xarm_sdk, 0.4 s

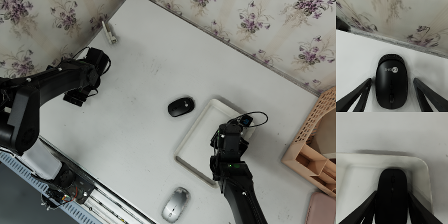R 438 -85 23, 64 2 -77, 4 -100 0, 57. L 271 481 20, -16 59 -80, 96 28 1, 85. Camera 201 23 809, 22 15 -96, 55 -83 0
right.set_servo_cartesian([437.7, -84.8, 22.6, 179.8, -39.6, 2.5])
right.set_gripper_position(541)
left.set_servo_cartesian([270.8, 481.3, 19.6, 179.0, -37.3, 106.6])
left.set_gripper_position(805)

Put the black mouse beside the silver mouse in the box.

right.set_servo_cartesian([437.5, -84.8, 26.0, 180.0, -39.6, 2.5])
right.set_gripper_position(683)
left.set_servo_cartesian([269.7, 480.9, 23.9, 179.0, -37.4, 106.6])
left.set_gripper_position(465)
